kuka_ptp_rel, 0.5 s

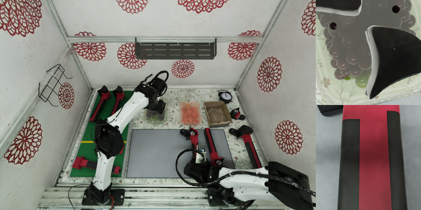R joints 68 68 14 -13 46 60, 188 -174 32, 79 -1 -61, -4 -100 -2, 36. L joints -33 121 121 -69 -10 -14, 419 62 185, 39 -5 -92, -30 -95 -8, 78. Camera -133 32 892, 63 1 -77, 0 -100 -1

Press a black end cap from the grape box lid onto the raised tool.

R: GRIP(0.0)
L: PTP_REL {A1 -3.50, A2 5.56, A3 8.83, A4 -4.72, A5 -3.03, A6 -2.41}
L: GRIP(79.4)
